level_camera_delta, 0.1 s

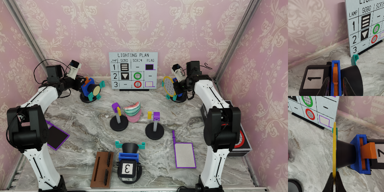R 182 709 643, -32 78 54, 88 2 48, 4. L -338 693 689, 40 49 77, 88 2 -47, 22. Camera 879, 1 77 63, 100 -1 0

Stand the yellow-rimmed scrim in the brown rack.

R499472501506498501496 L500503501499500500501
